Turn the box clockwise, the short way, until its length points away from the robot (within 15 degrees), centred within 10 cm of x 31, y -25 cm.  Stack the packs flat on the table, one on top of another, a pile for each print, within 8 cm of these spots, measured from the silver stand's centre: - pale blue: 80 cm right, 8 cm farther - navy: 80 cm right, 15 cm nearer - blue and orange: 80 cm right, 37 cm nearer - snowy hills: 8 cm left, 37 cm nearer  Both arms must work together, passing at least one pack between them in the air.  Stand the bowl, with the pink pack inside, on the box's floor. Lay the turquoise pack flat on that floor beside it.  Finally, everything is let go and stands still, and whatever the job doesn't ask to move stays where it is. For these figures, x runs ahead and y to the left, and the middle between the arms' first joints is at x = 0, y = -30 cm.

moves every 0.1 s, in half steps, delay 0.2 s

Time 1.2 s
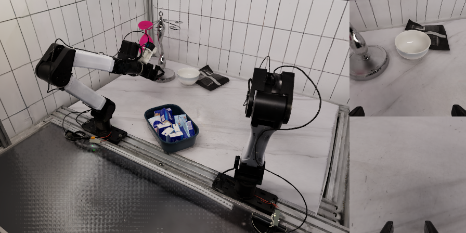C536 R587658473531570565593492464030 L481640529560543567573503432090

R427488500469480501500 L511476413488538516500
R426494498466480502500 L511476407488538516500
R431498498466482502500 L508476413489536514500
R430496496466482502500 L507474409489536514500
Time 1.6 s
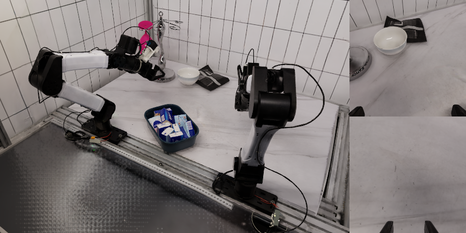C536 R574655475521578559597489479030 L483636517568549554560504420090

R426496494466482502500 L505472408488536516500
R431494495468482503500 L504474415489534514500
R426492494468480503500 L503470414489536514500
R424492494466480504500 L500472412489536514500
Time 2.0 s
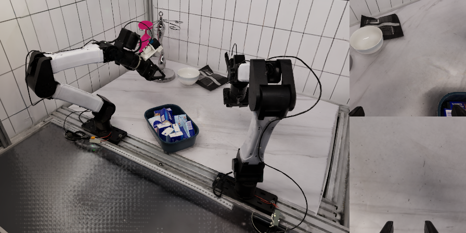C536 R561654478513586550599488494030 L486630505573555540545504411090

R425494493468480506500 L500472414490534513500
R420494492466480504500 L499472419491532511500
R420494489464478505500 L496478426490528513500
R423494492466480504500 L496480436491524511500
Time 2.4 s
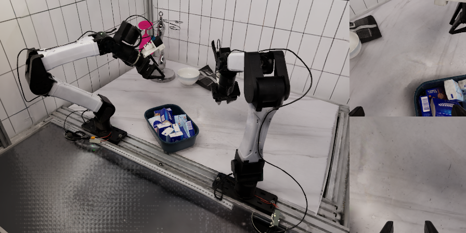C536 R549652480507592540599489507030 L487624493576560525529504404090

R420494489465478506500 L493488460494516508500
R419494484462476504500 L491496478495506506500
R424494484465476503500 L491498488496502505500
R423494482465476503500 L493494492
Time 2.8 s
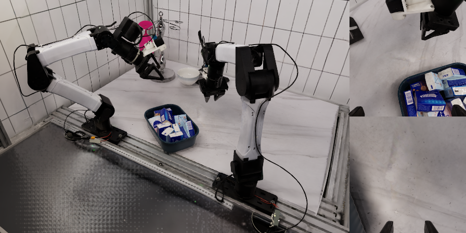C536 R537651483501596528598493520030 L488622484576564514517502401090

R433496476463476502500 L496492495
R437494480465478503500 L497490498
R451496475469480501500 L497492498
R462498471472482501500 L498496499
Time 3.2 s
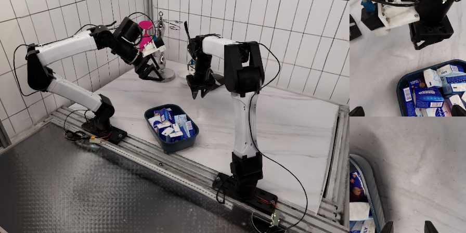C536 R524649486496599516595499532030 L487622484575565513516502401090

R470498470473486499500
R472498474476486499500
R477500475478488499500
R479502474480490500500
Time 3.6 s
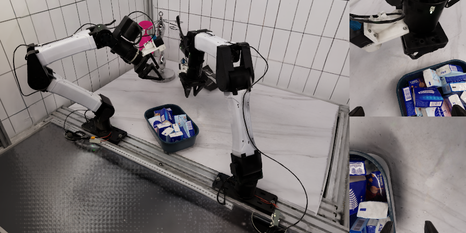C536 R517648486494599508592503538030 L487622483575565513516502401090

R482500474481490498500
R481500478483490499500
R480500480483490499500
R485502476484492501500
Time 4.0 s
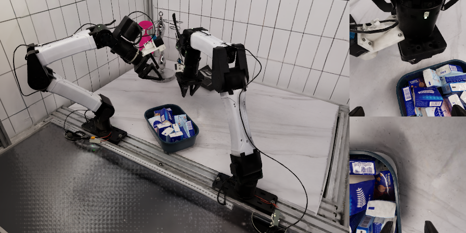C536 R514647486493600504591505541030 L487622483575565513516501401090

R493504477486494499500
R497504475487494497500
R497504478488494499500
R497504480488496499500
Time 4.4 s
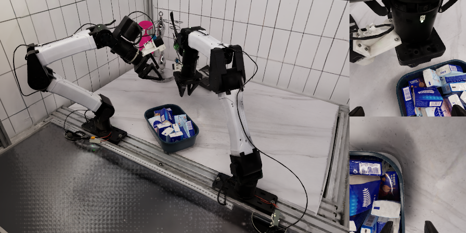C536 R512647486493600501590506543030 L487622483575565513516501401090

R496504482490496500500
R498502483491496498500
R499502489494498498500
R500500493
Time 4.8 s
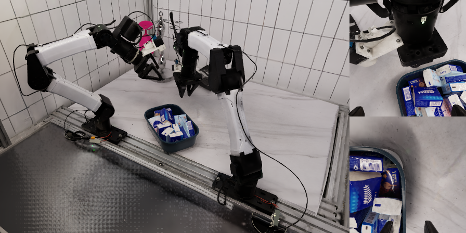C536 R512648485493600498590507544030 L487622483575565513516501401090

hold
hold
hold
hold
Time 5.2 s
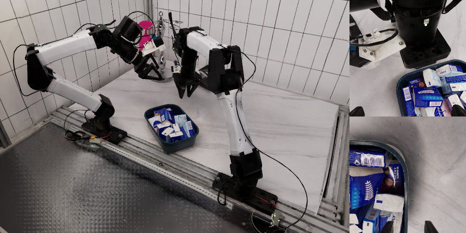C536 R512648483494600496589508545030 L487622483575565513516501401090

R495522504
R490544507
R486568509
R483574512
R483564515505502504500
R485556516508504503500
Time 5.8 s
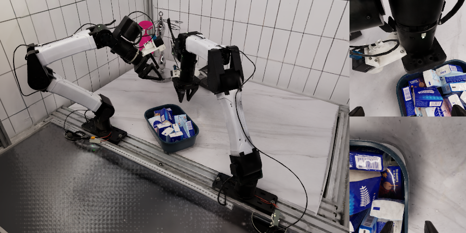C536 R511654483495600494589508545030 L487622483575565513516501401090

R487548513508504503500
R489540511506504502500
R490530510506504502500
R493526510506504502500
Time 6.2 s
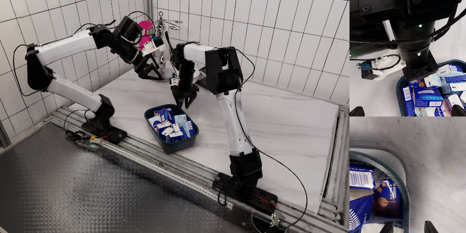C536 R510662483494600494589508546030 L487622483575565513516501401090

R495526506
R495526504
R495524504
R496526502
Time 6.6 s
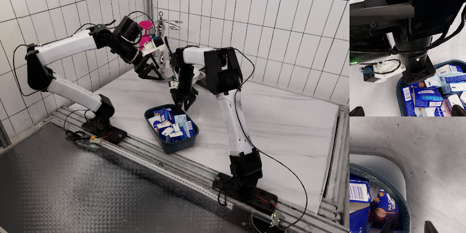C536 R509666484494600495588508546030 L487621483575565513516501401090

R496520502
R498514503
R498510503
R497510500
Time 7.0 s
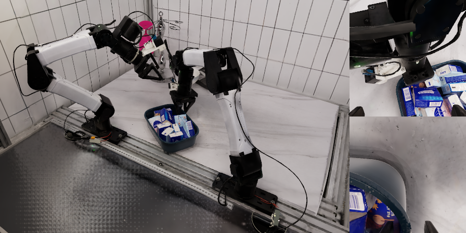C536 R509668484493600496588508546030 L487621483575565513516501401090

R498510499
R498510499
R501510498
R500506500
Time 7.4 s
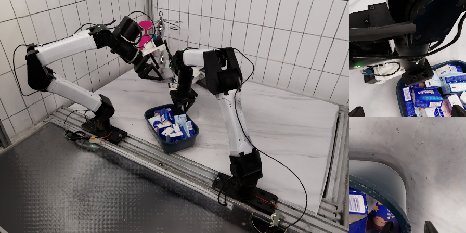C536 R508668484493600497589508546030 L487621483575565513516501401090

hold
hold
hold
hold
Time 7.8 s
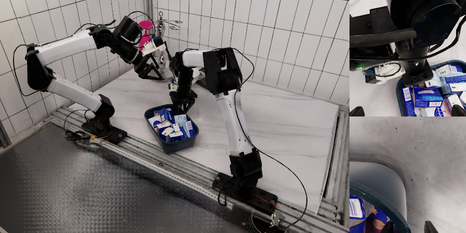C536 R508669484493600497589508544030 L487621483575565513516501401090

R500500500500500500470
R500500500500500500470
R500500500500500500488
R502500501500500500495
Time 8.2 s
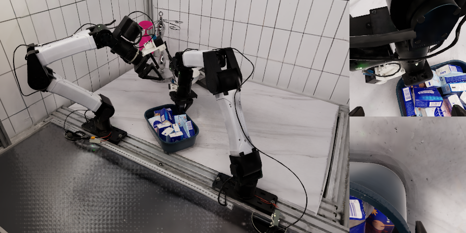C536 R508669484493600496589508544009 L487621483575565513516501401090

R503500502500500500495
R502500501500500500495
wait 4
R503492502
R503482502
R518478503500514500495
R534474506500526500495
R551476506500540500495
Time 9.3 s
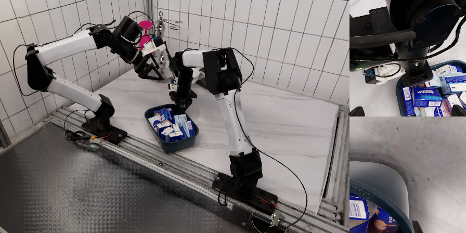C536 R508669484493600496589508544006 L487621483575565513516501401090

R565476507501550498495
R572474505501556498495
R575474504501556498495
R575474504502558497495
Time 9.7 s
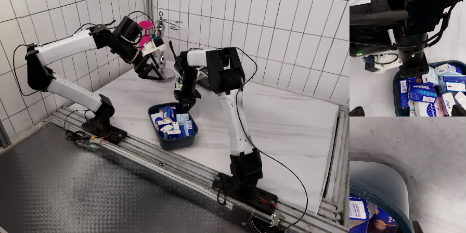C536 R513669486491600496595509529006 L487621483575565513516501401090

R572474505504558498495
R571474506504558498495
R570474508504556498495
R571474509505556496495
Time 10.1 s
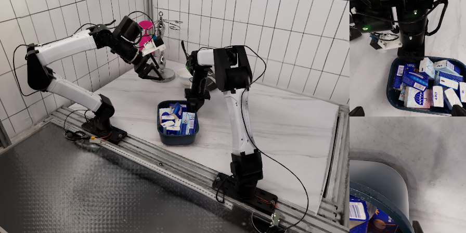C536 R523669487491600497600509503006 L487621483575565513516501401090

R570472511507556498495
R570474511507558498495
R567474511507554498495
R551474509507542498495
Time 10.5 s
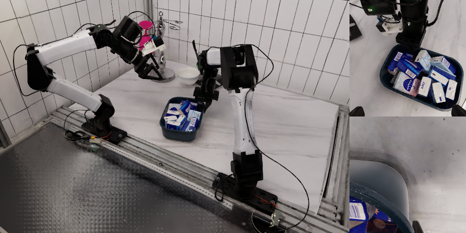C536 R533669488491600498597508477006 L487621483575565513516501401090

R545474507508536496495
R539476505508532496495
R539476505506530495495
R540478508506528495495
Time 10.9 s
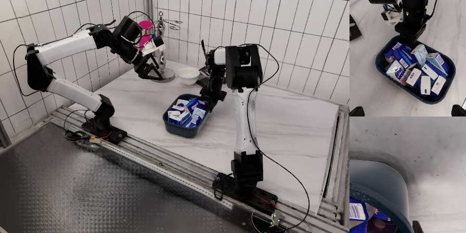C536 R539669490491600500591508459006 L487621483575565513516501401090

R535478507506524495495
R528484503506518495495
R520490503506514495495
R519496502506512495495
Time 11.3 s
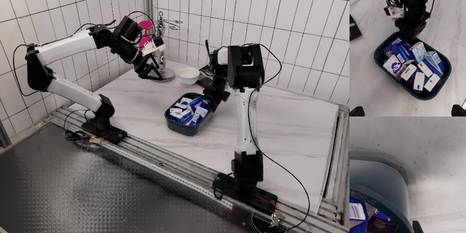C536 R543669490491600501586508450006 L487621483575565513516501401090

R519498502506510495495
R517498501505508494495
R517498501505508494495
R517498501505508494495
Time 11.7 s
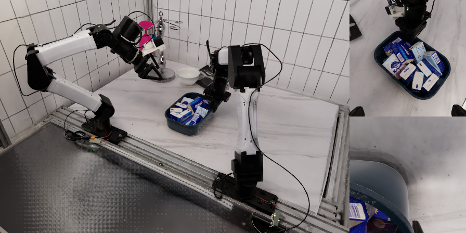C536 R543669490491600501585508448006 L487621483575565513516501401090

R517498501505508494495
R516498502505506494495
R515498504504506495495
R514498505504504495495
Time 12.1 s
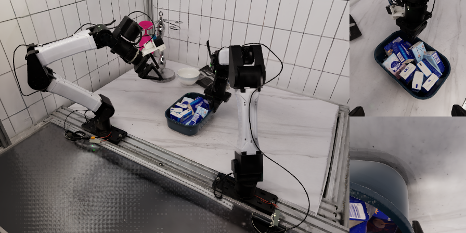C536 R543669490491600502584509447006 L487621483575565513516501401090

R512498504504502495495
R511498506504502495495
R511498506504500495495
R510498507
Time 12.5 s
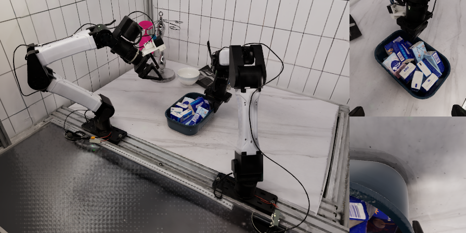C536 R544669489491600502583509446006 L487621483575565513516501401090

R510498507
R510498507
R510498507
R508498506
R508498506
R508498506
R506498505
R502498504
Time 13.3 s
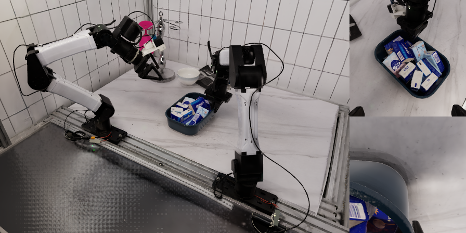C536 R545669489491600502583508445006 L487621483575565513516501401090

hold
hold
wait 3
R499498502501498498525 L506510502501508506460
R499498502500500500525 L514522505502516514460
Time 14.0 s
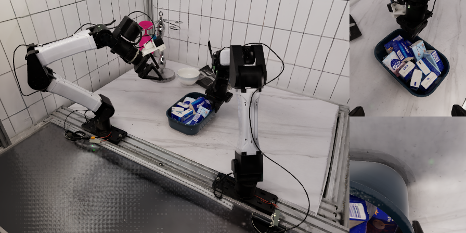C536 R545669490492600503583508445006 L487621483575565513516501401090

R492474494496500505518 L524538508503526525462
R477452480491498516500 L529546512504532531482
R472426471495494516500 L528544509506536532490
R469408461498490516500 L522542507507538530500
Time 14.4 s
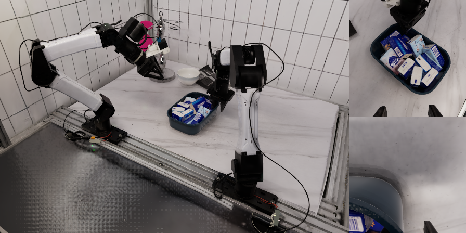C536 R549668493501600508584504445029 L490626485570571508509502400039

R468414456498490516500 L514530501506532522500
R461418450506482515500 L513530503506534525500
R454432442513474513500 L516538505505536529500
R448442430519466512500 L523548510504540534500
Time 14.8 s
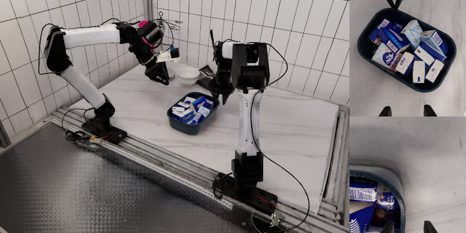C536 R550658492503599512585504448029 L495633487558581499493504400034

R442448431523460510500 L521556509504542538500
R443450443527458511500 L517554508505544539500
R445452450528458509500 L517550508506544538500
R444452452530456507500 L512552507507544540500
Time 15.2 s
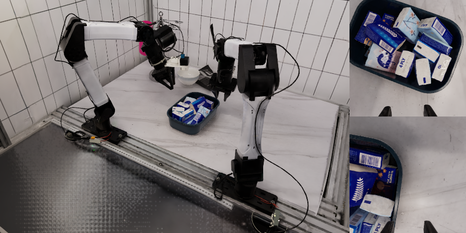C536 R548648482504597524591506460029 L500640490544590492475503403034

R444452452530456507500 L508556509508542542500
R444452452530454507500 L504552508507540540500
R445454450530454507500 L498550509507536540500
R445456450528454506500 L488532503504526531500
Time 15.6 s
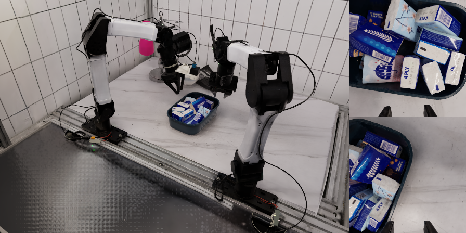C536 R545640475502591542597507478029 L507648492527595488456501410034

R443458449528452506500 L480518500503516522500
R442456451528452503500 L472508497501508516500
R444458452526452505500 L475504496499506514500
R450472464518460506500 L479504494499504512500
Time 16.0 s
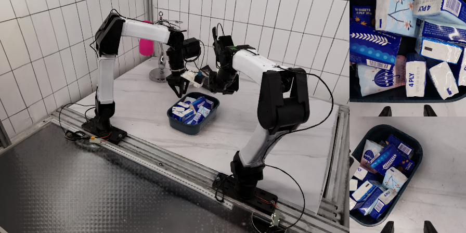C536 R542632467498582557600505497029 L509653493516598488446498416034

R452478468514464508500 L479504494499504512500
R450484469510464507500 L482506494497502510500
R450486467510464507500 L488504496498502509500
R453486469508468509500 L494504498
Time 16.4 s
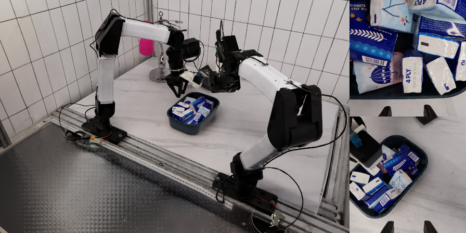C536 R540626463493574567599500511029 L507652493513598488445497417034

R453488472507470510500 L498504499
R454492475506472509500
R455494476503472510500
R455494476503472510500
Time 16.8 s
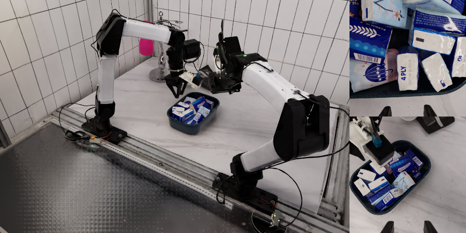C536 R539623460489569572598496518029 L506653493510599487444495417034

R455492476503472510500
R454496478501474511500
R457500480499476512500
R461504485496478512500
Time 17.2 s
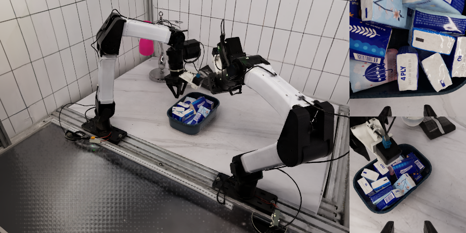C536 R538621458487565575597493523029 L506653493510599487444495417034

R461506488495480514500
R461508488495480514500
R460508487493482515500
R463506486495482514500
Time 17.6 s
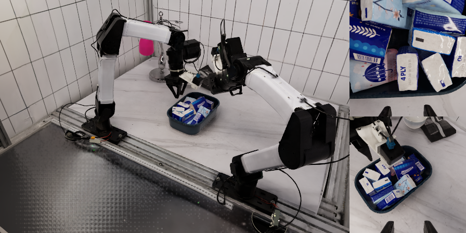C536 R538620457486564575597492525029 L506653493510599487444495417034

R466502489495484514500
R472500491496486512500
R479500491496490509500
R485500493498494506500
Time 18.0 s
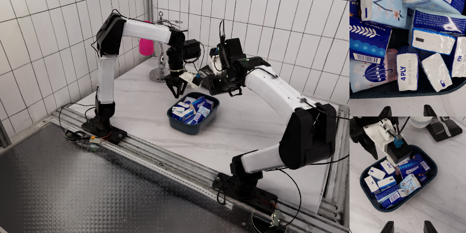C536 R535621456482565574596494528029 L506653493510599487444495417034

R492500497
hold
hold
hold
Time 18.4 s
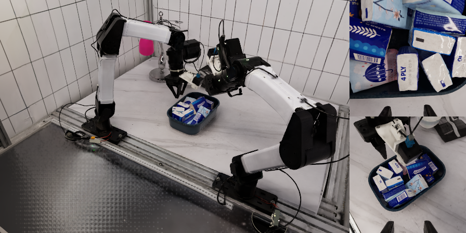C536 R533621456477565572595498533029 L506653493510599487444495417034

hold
L498510499
L500520497498498499500
L499538494
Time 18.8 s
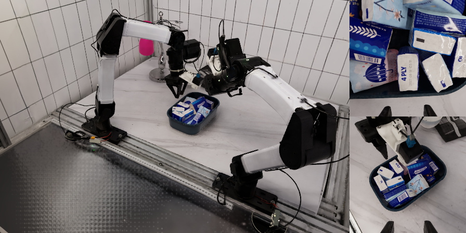C536 R533621456476565572595498532029 L506653493510599487444495417034

L499546492
L503542492
L506536495
L506530495
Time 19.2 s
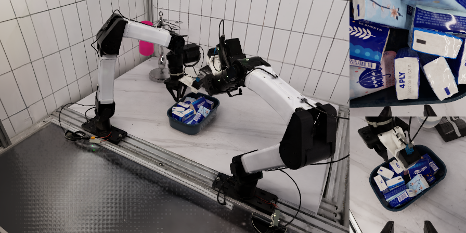C536 R533621456476565572595498532029 L506658492510599487444495417034

L502528494
L502526494
L499524494
L499526494
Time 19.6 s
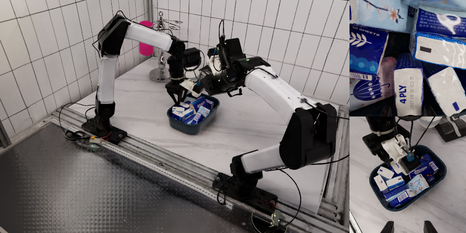C536 R533621456476565572595498532029 L507662492511599487444496418034

L499524494
L498518496
L498512496
L495508496
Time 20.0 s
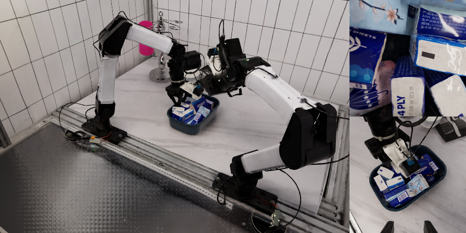C536 R533621456476565572595498532029 L507665492511599487444496418034

L495508496
L494508495
L494508495
L495506496
